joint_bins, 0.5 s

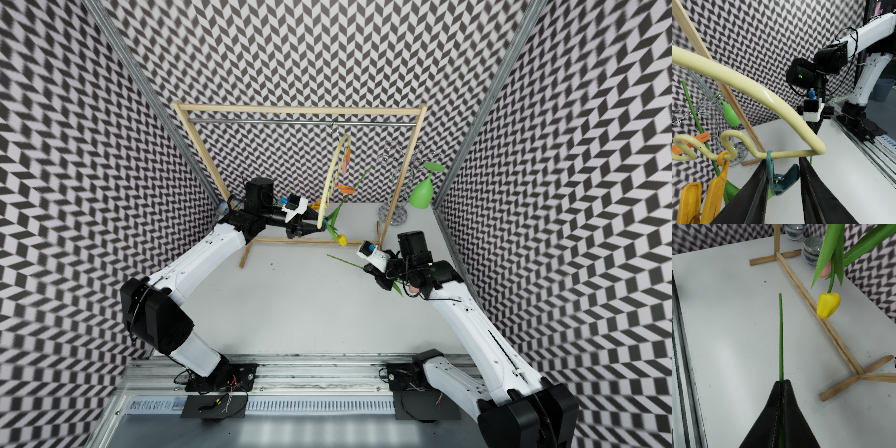R joints 14 65 55 -42 -31 -40, 264 -147 197, 37 63 -68, 89 -45 7, 4. L joints -23 99 90 -16 71 37, 335 -9 339, -10 -99 -14, -96 13 -24, 32. Camera -40 -53 795, 63 1 -77, 0 -100 -1

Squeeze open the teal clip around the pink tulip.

135 166 169 118 117 108 0 125 126 126 130 121 124 66
